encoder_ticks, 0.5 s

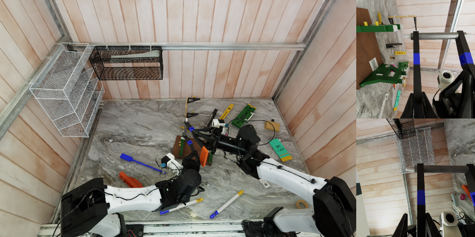R joints 32 76 41 36 -35 100, 296 -13 277, 40 92 0, -16 7 -98, 24. L joints -71 83 39 26 -51 -103, 250 -8 197, 93 -31 -18, 17 -6 98, 10. Camera -123 71 887, 63 -2 -78, -2 -100 0
2408,2916,2515,2454,1649,3182,24,1246,2987,2492,2349,1471,876,10

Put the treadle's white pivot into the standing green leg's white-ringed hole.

2368,2862,2473,2432,1609,3182,24,1245,2986,2491,2352,1469,874,0
